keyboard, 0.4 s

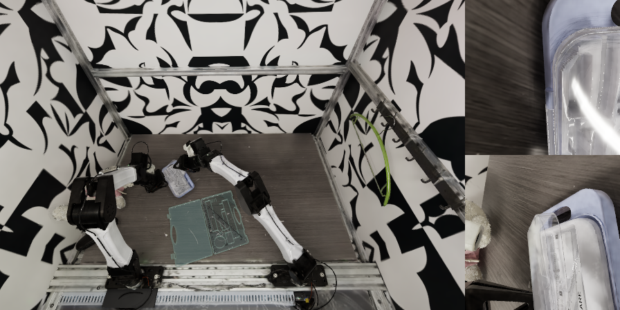R -262 809 570, -81 57 12, 58 76 28, 41. L -334 866 510, 34 88 33, 76 -47 45, 5. Camera 889, 0 78 62, 100 0 0

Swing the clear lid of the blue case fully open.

R> a6 s5 q1 x1 L> x1
